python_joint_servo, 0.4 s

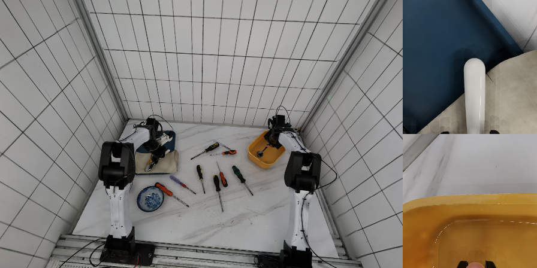R joints -3 143 121 -36 10 41, 605 -354 44, 52 -19 -84, -65 -73 -23, 13. L joints 0 125 95 -49 8 33, 462 277 32, 19 -15 -97, -56 -83 2, 30. Camera -107 21 857, 67 4 -74, 8 -100 2
right.servo_j([-0.049, 2.490, 2.105, -0.632, 0.169, 0.715])
right.gripper.move(0.013)
left.servo_j([-0.008, 2.173, 1.661, -0.857, 0.141, 0.569])
left.gripper.move(0.030)

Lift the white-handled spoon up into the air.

right.servo_j([-0.055, 2.504, 2.048, -0.557, 0.153, 0.691])
right.gripper.move(0.000)
left.servo_j([-0.013, 2.193, 1.664, -0.852, 0.123, 0.559])
